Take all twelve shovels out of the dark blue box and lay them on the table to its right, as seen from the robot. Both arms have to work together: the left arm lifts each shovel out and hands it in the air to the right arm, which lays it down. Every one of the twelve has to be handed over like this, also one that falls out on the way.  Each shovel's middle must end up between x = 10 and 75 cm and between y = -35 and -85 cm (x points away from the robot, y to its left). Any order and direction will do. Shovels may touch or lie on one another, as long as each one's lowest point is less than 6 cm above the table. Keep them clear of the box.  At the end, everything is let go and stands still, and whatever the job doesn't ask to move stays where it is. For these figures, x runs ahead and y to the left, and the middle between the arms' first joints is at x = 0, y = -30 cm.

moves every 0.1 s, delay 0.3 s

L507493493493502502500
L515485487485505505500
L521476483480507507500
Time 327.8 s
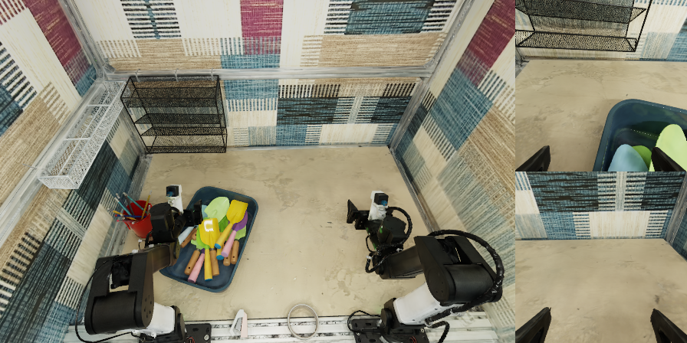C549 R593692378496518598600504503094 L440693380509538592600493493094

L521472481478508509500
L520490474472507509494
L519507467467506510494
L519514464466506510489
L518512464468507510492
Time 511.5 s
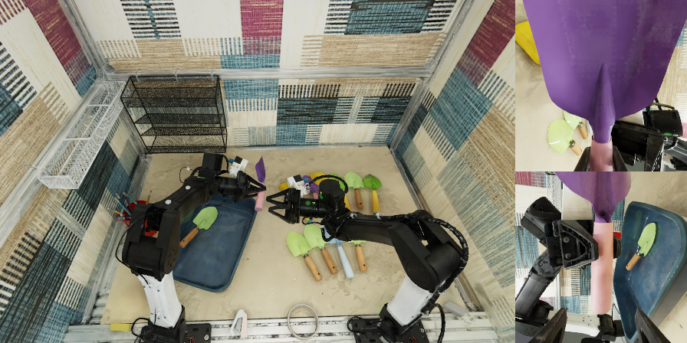C549 R509674363402512518513599503064 L508674378595529508530405491019

R489495508506502502500 L501498499
R490494509506502503500
R490496508506501502500
R491498507505501502500
R494496507506501502500
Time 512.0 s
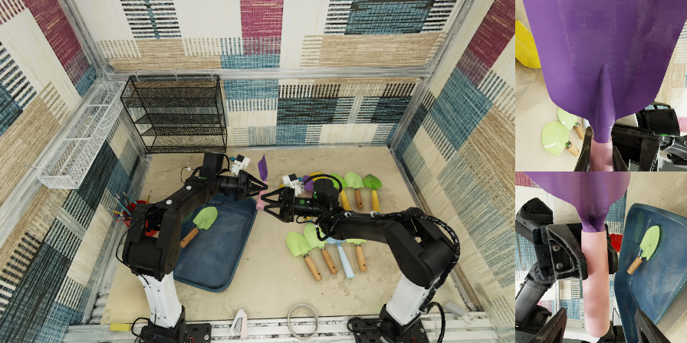C549 R505674365403512519512599503064 L509672377596526506527404488019

R497496506505501502500
R498497505505501502500
R498497505505501502500
R498497505505501502500
R499496504505501502500
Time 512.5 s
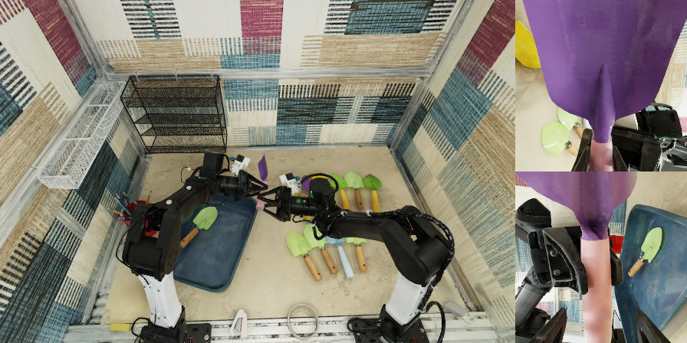C549 R503674365403511519512599504064 L509672377596526506527404488019

R499495503505501502500
R500495502504500502500
R500497501
hold
hold
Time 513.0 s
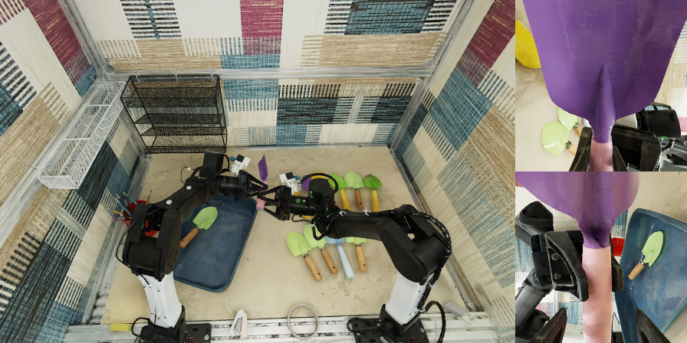C549 R503674367403510521511599506064 L509672377596526506527404488019

hold
hold
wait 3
R500501500499500499460
R500501500499500499460
R500501500499500499460
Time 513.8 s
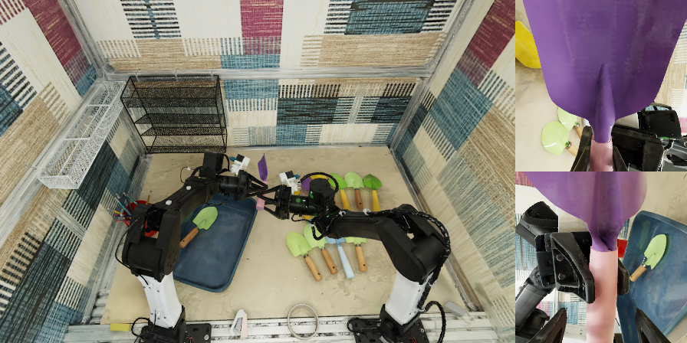C549 R503673367403508521510599508064 L509672377596527506527405488019

R500501500499500499474
R500501499499500500477
R501501500499500500477
R501501500499500500477
L500500500500501500525
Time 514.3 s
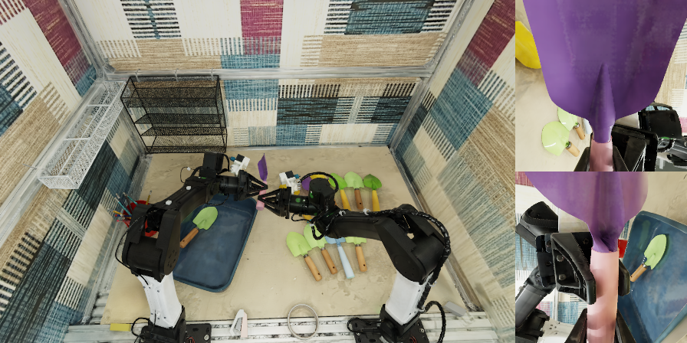C549 R502673367403508521510599509023 L509672377596527506527405488019

L500500500500501500525
L500500500500500500522
hold
R500497500
R500497500
R500497500
R514498496501500499490 L488497499
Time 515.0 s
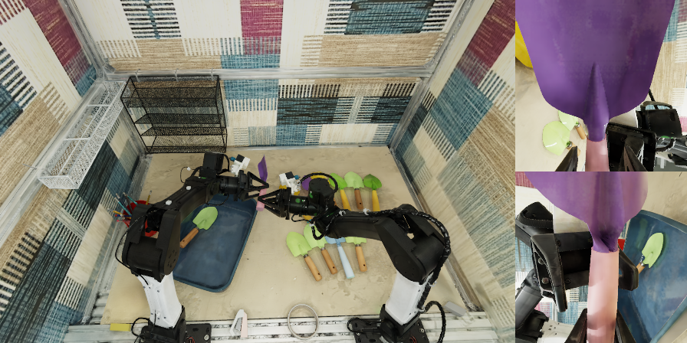C549 R503674367403510521511599506023 L509672377596527506528405487043

R529498492501500497490 L475495498500501501500
R540502486500501491490 L468495494501502504500
R546500482500501486490 L463495493502503507500
R531497483501499488490 L474497491501504506500
R529507479499498484490 L478502485501506509500
R533521477495499479490 L477510483500506512500
R529523479494499481490 L480512487499505511500
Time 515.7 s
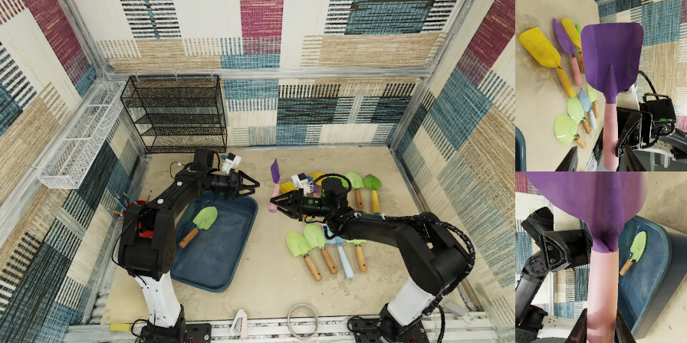C549 R514674365404517524518598505023 L500671378595531507532406485043

R534520479495500479490 L476517488499504514500
R537520478495501477490 L474522486498505517500
R531515481496501480490 L477522489497504515500
R535511481497501479490 L474523489497504516500
R537512480497500478490 L472525488496505517500
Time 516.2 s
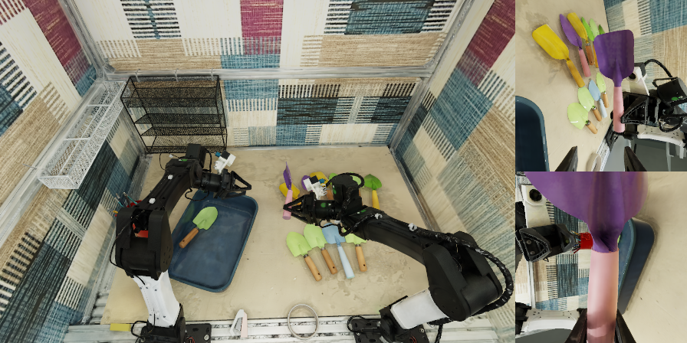C549 R525678360410536522538593501023 L494669373591541503541412478043

R533511482497500481490 L476523490496504515500
R536512480497500479490 L474523489496505516500
R539513477496500477490 L472524487496505517500
R533510480497500480490 L476520489496504514500
R537509479496500479490 L474520489497504516500
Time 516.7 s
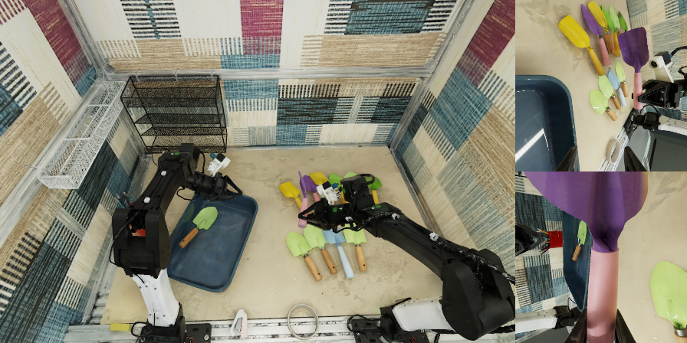C549 R537683355421557522558581496023 L486672370583556501554421472043

R540511477496500477490 L472520488497505517500
R535509480496500481490 L475516489497504515500
R538509478496501479490 L472514488498504516500
R540510476495501477490 L470514487499505517500
R535507480496500480490 L475511488499504514500
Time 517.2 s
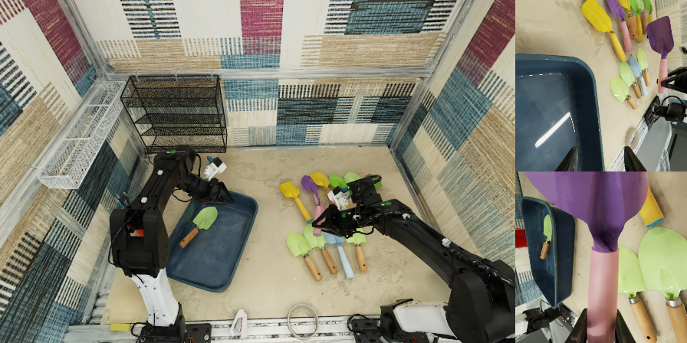C549 R549688350437575521575565492023 L479677367571570498566432468043

R538507478496500479490 L473509486499505516500
R542509477495501477490 L470509484499505517500
R536506479496501481490 L474509484498504515500
R540508477495501479490 L471510483498504516500
R543510475494501477490 L469513481498504517500
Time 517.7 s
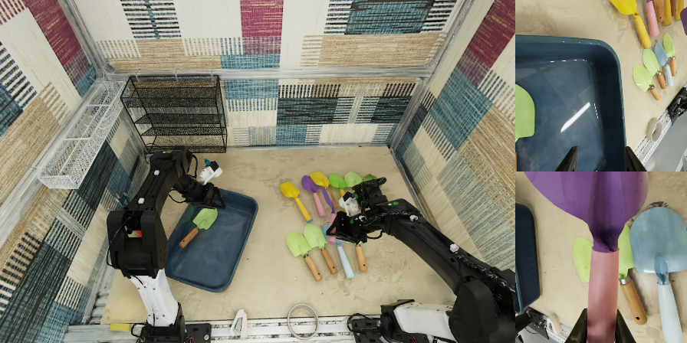C549 R560692345456588519588546488023 L471681365559581496574445462043

R537509476494501480490 L474513482497504515500
R541511473493501478490 L471513481497504516500
R545514470492501476490 L469513482498505517500
R540513471492501479490 L473512483497504515500
R543513469491501477490 L471512484498504516500
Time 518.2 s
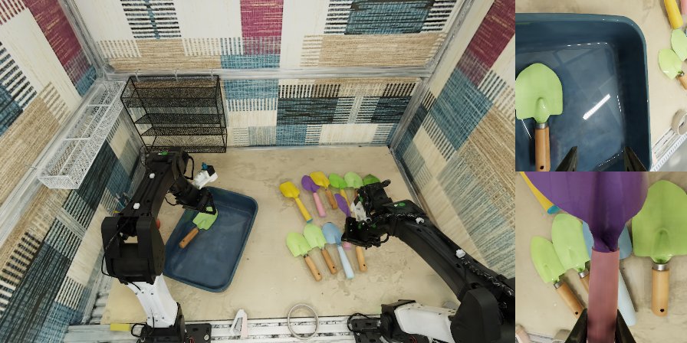C549 R572694342477596518595526485023 L463683361544590497581460457043

R545512469491502475490 L469512484499504517500
R540510472492502479490 L473511485498503515500
R543512470492502477490 L470511486499504516500
R545512470492502476490 L469512487499504517500
R538510473493501479490 L473512487498503515500
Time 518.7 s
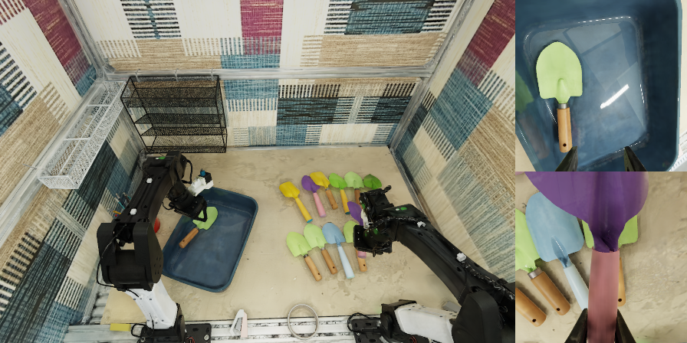C549 R584699336500599513598503482023 L455686357527596497584475451043

R533513477494501482490 L471511487499504516500
R528515480495501485490 L471510488500504516500
R525516481495501487490 L472510487499504515500
R519515485496500489490 L478507490498502511500
R514513488496500492490 L484506493498501508500
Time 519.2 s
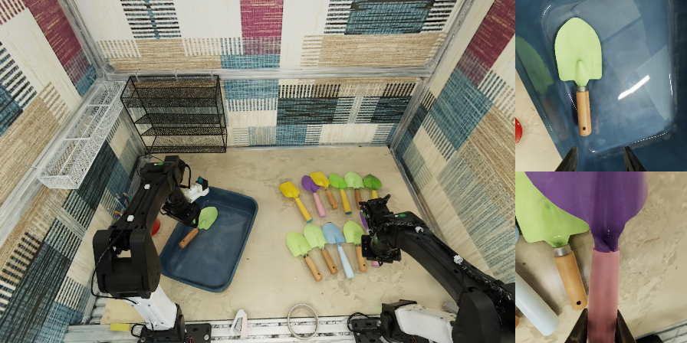C549 R595704331520598509596482480023 L447689354511599499584490447043

R511513489496500493490 L489505494497500505500
R510512489496500494490 L491505493497499504500
R510511488495500495490 L493504493496499503500
R509510487495500495490 L493504493496499503500
R509510487495500495490 L494504493497499502500
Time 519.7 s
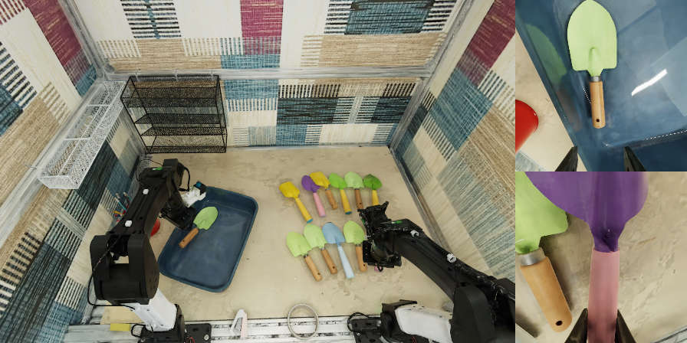C549 R598710330526596509595477479023 L443690353502600501583499444043

R509510486495500495490 L496503494497499501500
R509507486495500495490 L498502495
R509504486495500495490 L500500498
R509502486495500495490
R509502485494500495490
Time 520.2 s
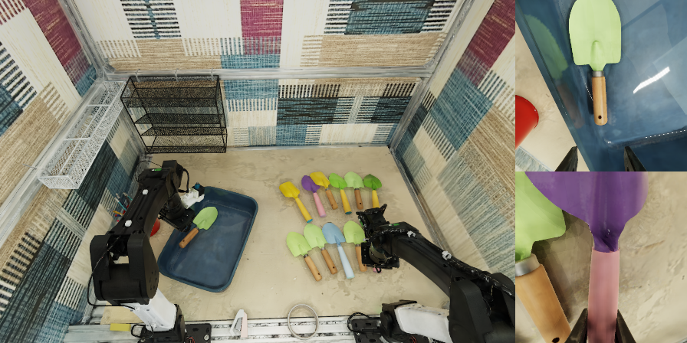C549 R599713330526596509595477479023 L441691352500600499583499445043

R509502484494500495490
R509502484494500495490
R508502486494500495490
R506501489495500497490
R504500493497500498490
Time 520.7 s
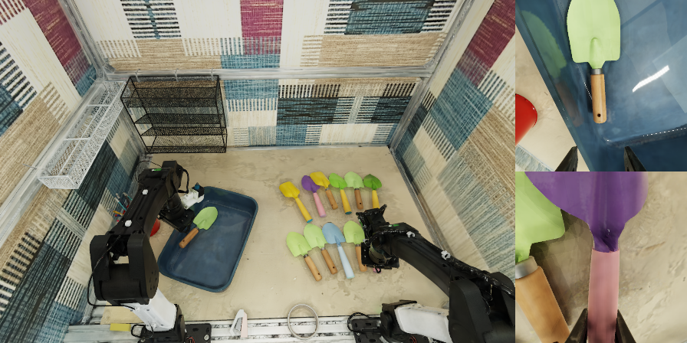C549 R599714330527596509595476479023 L441691351500600498583499445043

R502500496
R501500497
hold
hold
hold
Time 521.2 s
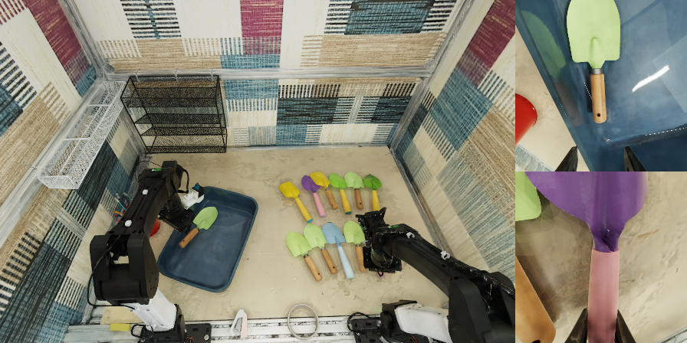C549 R601714327530595505594471481023 L441691351500600498583499445043

hold
R499500501501500500519 L507510509504497506491
R499500501501500500519 L514520516507494512491
R499499501501500500517 L514533519508493513490
R498498501 L511543518508491512494
R496492501 L499546516506491509500
R495488500 L493542514506493506500
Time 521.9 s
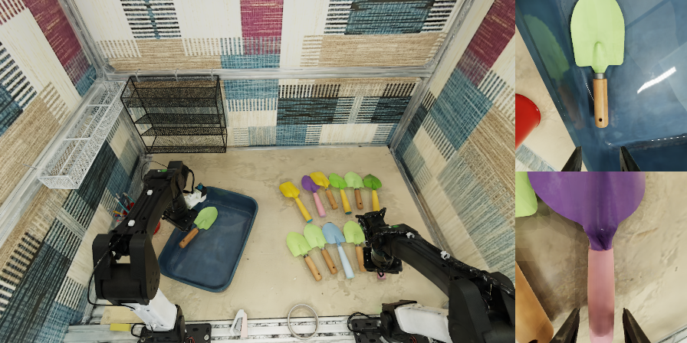C549 R601714326531595504594471481041 L443693353494600501584505445034

R494485500 L493535513506496503500
R495486502 L496524510505497502500
R494484502 L497514508504498501500
R494482501 L498508506503498501500
R493481502 L498507502
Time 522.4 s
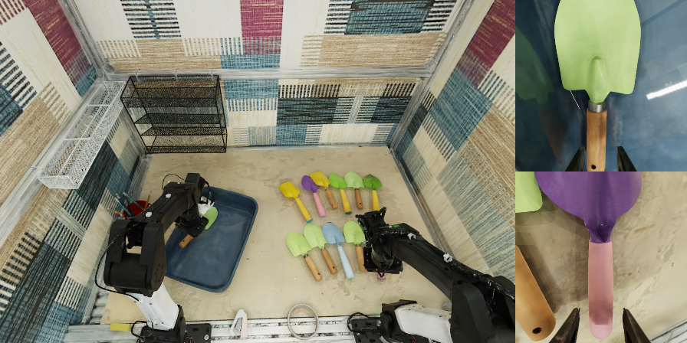C549 R600712326531595505594471481041 L445708355486599503585514450030

R494482502 L498507500
R495485500 L498507498
R495486499 L498507498
R495486500 L498506497
R494486501 L498504499
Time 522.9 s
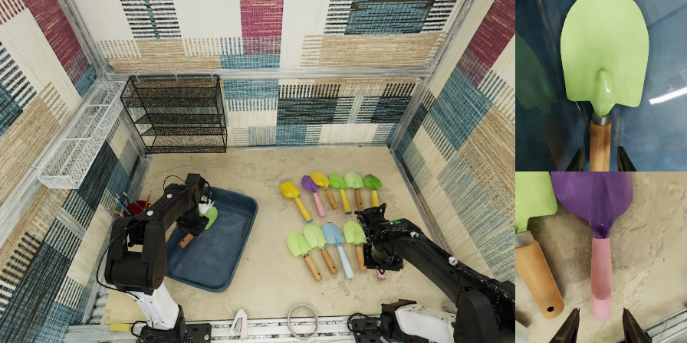C549 R599707326530595505594471481041 L445710358486599506586516451030

R495488502
R496491502
R497493502
R497494502
R497494503
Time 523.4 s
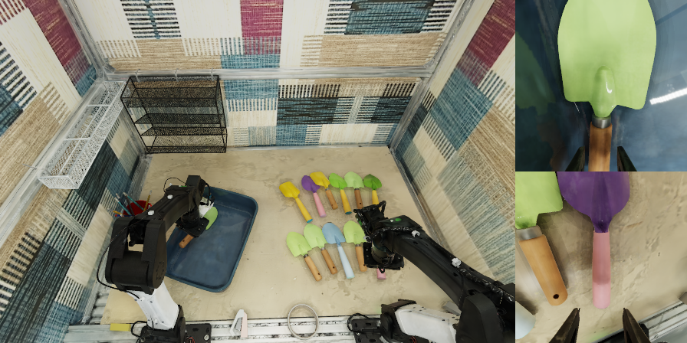C549 R598704326531595504594471481041 L444711357485599506586516452030

R497495503
R498497501
hold
hold
hold
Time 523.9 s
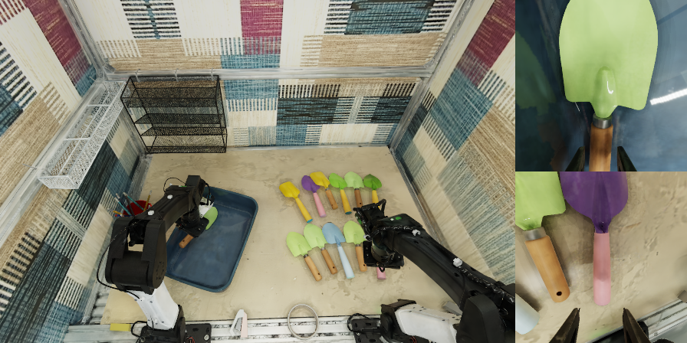C549 R597702326530595505594471480041 L444711357485599506586516452030

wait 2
L500504500
L499507500
L499507500
L499507502
L500507504
L500508505
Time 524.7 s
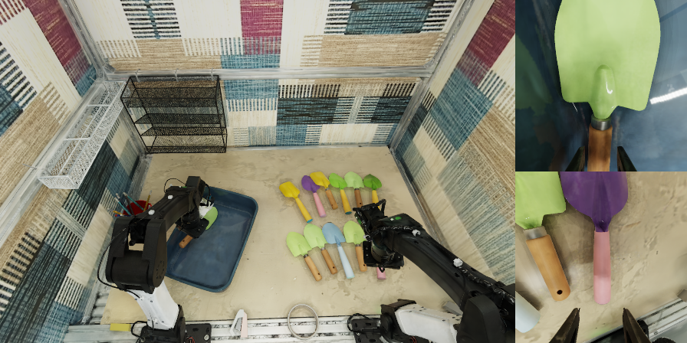C549 R597702326531595505594471480041 L444713357485599505586516452030

L499509504
L499506504
L500502504
L501500504
L501499504
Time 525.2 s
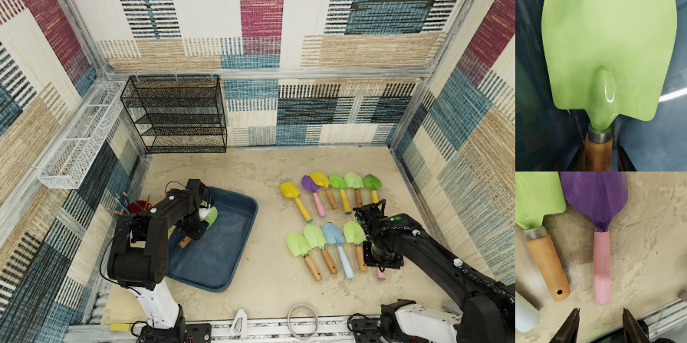C549 R597702326531595505594471480041 L443716357484599504587516452030

L501499503
L501499503
L501499502
L501499502
hold
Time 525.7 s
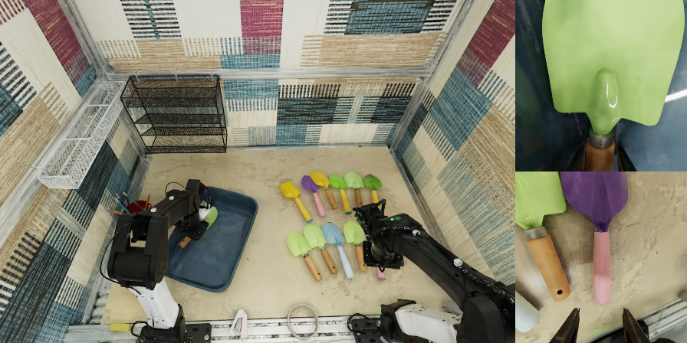C549 R597702326531595505594471480041 L443717357484599505587516453030

hold
R496489503500500503500 L501500501500500500470
R492478505501499506500 L501500501500500500470
R485475508501499511500 L501500501500500500479
R480480506500498514500 L501500501500500500479
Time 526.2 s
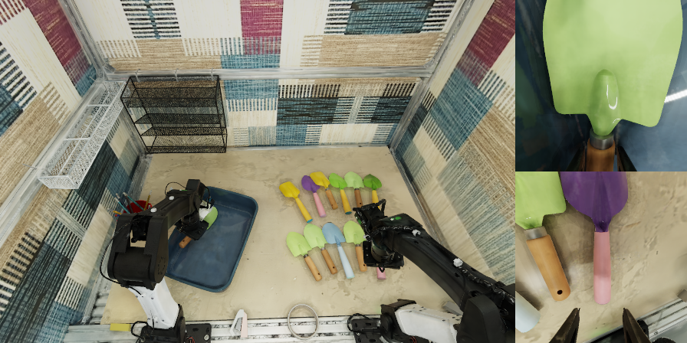C549 R597702326530595505594471480041 L443717357485599506586516452026

R476488504499497517500 L503497500500500500479
R473493505498497519500 L505493499
R471494508499497521506 L507484499
R469493511500497522506 L509474499
R468494513501497523505 L508460500
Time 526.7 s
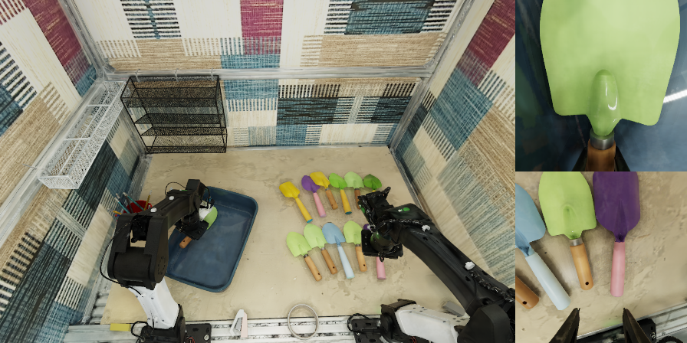C549 R590693331517598511597486481041 L443717357484599506586516452022

R467494515501497523500 L505450500
R475497513501497517500 L502456499503498499490
R474496514501497517500 L501454496
R473494516502497519500 L501454493
R478495514502498515500 L501462494
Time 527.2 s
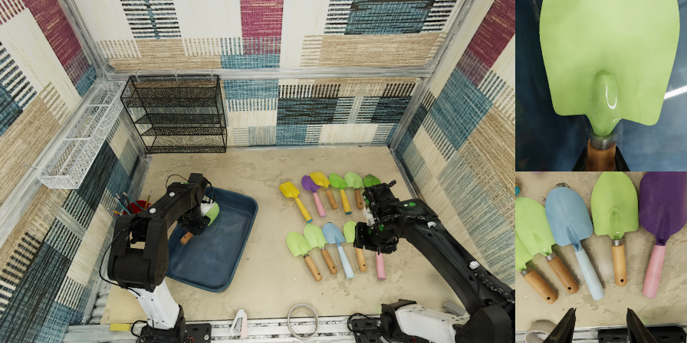C549 R581689335493599513598509484048 L445708358485599505586516451022

R476494516503498517500 L503458496
R473493516503497519500 L505457494500499497490
R468491519503497522506 L513458497500498492490
R466489521504497523506 L521462500499496487490
R465488522505497524505 L530473500497495480490
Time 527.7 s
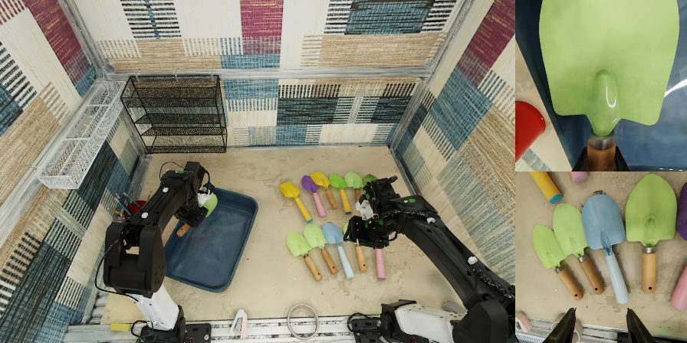C549 R573687338475596514595527486048 L445696359485599505586516452022

R465487523505497525500 L537483500495494476490
R465487523505497525500 L541490501493494473490
R465487523504497525500 L544492502493494471490
R465486523504498526500 L546488505494494470490
R465486522504498526500 L546486506495493469490
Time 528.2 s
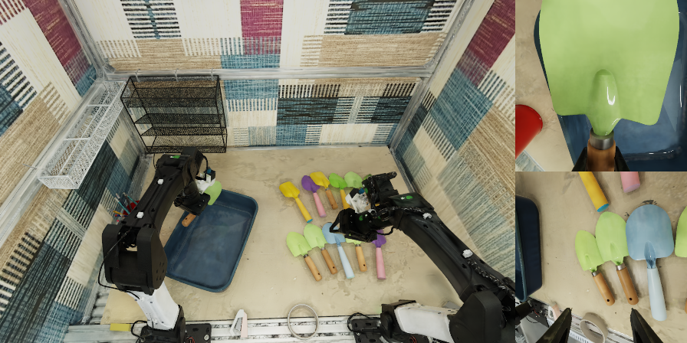C549 R562684344453586517587549491055 L453685362501600505589502455022

R465487521504497526505 L546484508496493469490
R465489520504497526505 L546484508496493469490
R465490518503496526500 L546483510496493469490
R464489517504496526500 L546481512497493468490
R464487518504495526500 L547480515497493468490
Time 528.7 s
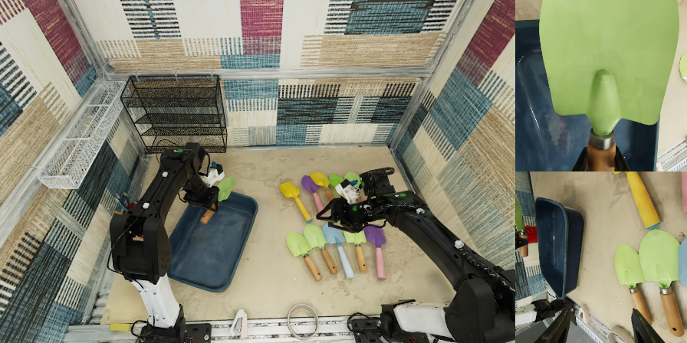C549 R551678351431570521571571496059 L468684364532595499588470462022

R465486518505495526500 L548478515498493467490
R466486518505495526505 L548478515498493467490
R467486516505495526505 L548478515498494466490
R467487514506495525500 L549481512497495466490
R467487512507495525500 L548481512496495466490
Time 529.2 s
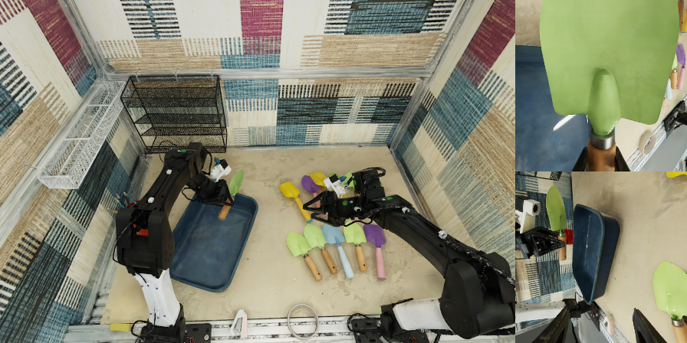C549 R539675358415549521550587500061 L481681368560580498577442473022

R468488509508495526500 L547480513497495466490
R469488507508495526500 L547477515498495466490
R467488507508496520500 L546474516499496466490
R464486506508497514500 L545469516500496466490
R464485506508499509500 L532467513503498473490
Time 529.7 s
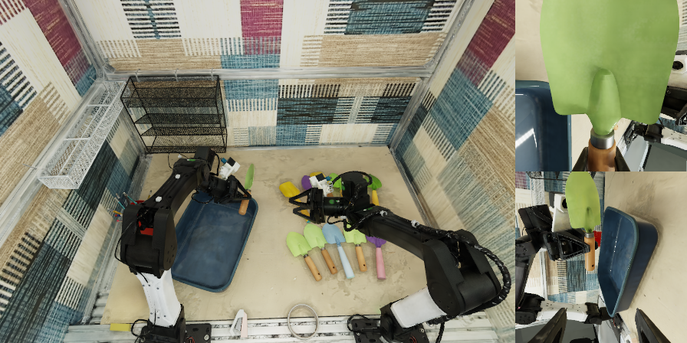C549 R527675362405524519525597502064 L496679372583556502556419484022

R468487509508500506500 L520466509505500481490
R474491512507502504500 L510466507508502487490
R484496511505502503500 L506472502507503491490
R487499509504502502500 L504477499506503493490
R488500507503502502500 L503480497506503494490
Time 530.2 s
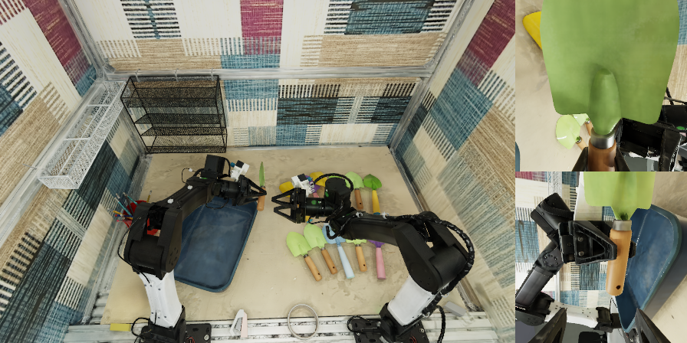C549 R513674363402512515513599506064 L508679377594534506534406494022

R488500506504501502500 L503482497506503495490
R488500505504500502500 L502486497504502497490
R490500506504501502500 L500490497503501498490
R490500506503501502500 L499495498
R490500505503500502500 L499499499
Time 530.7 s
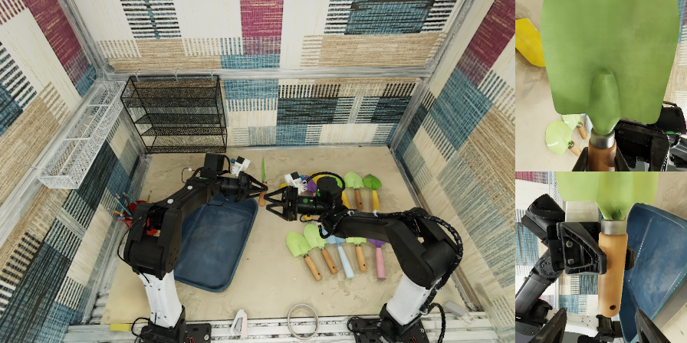C549 R507674365402511516512599506064 L509674378596528506528405490022

R491500505503500502500 L500502500
R494500505503500502500 L500503500
R497500504503500502500 L500503501
R498500503503500502500 L500503501
R498500503503500502500 L500503501
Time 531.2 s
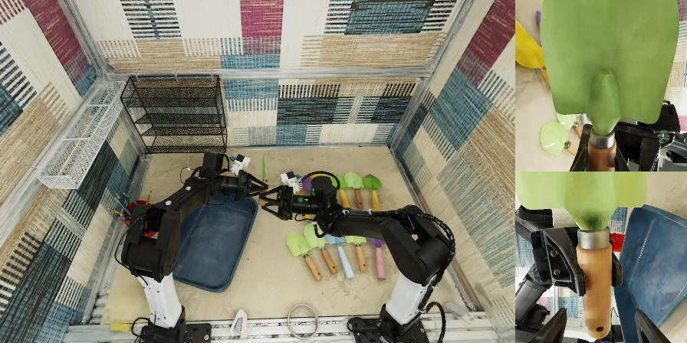C549 R504674366402511517512599507064 L509671377596526506526404487022

R498500503503500502500 L500503501
R498500503504500502500 L500503501
R498499502503500502500 L500503501
R499498501503500501500 L500503501
R500497500 L499503501
L499503501
